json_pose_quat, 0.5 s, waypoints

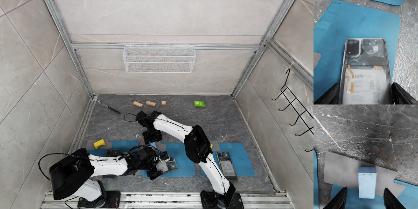R 300 50 45, 1 1 -100, 33 -94 -1, 56. L 156 1 37, 17 -66 -73, -96 -29 3, 77. Camera -133 31 891, 66 -1 -75, 1 -100 1
{"right": {"position": [0.300, 0.050, 0.045], "rotation": [0.007, -0.986, -0.169, -0.004], "gripper": 0.056}, "left": {"position": [0.156, 0.001, 0.037], "rotation": [0.229, 0.750, -0.551, 0.285], "gripper": 0.077}}

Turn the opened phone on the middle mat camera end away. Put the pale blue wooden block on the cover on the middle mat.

{"right": {"position": [0.302, -0.035, 0.076], "rotation": [0.006, -0.990, -0.134, -0.042]}, "left": {"position": [0.166, -0.007, 0.045], "rotation": [0.169, 0.832, -0.405, 0.339], "gripper": 0.056}}
